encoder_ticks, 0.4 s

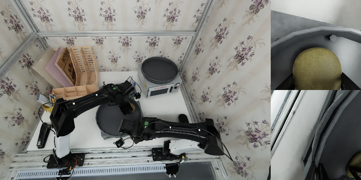R joints 73 67 51 -57 15 -51, 105 -84 129, 35 21 -91, 77 49 41, 5. L joints -52 115 99 -57 5 14, 267 -65 125, 13 -29 -95, -92 -39 -1, 68. Camera -151 -71 844, 62 -6 -78, -7 -100 2
2878,2811,2630,1404,2220,1473,5,1451,3351,3178,1401,2105,2211,68

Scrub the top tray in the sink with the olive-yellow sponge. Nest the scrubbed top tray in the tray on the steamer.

2878,2811,2630,1404,2220,1473,0,1487,3258,3041,1406,2135,2326,27
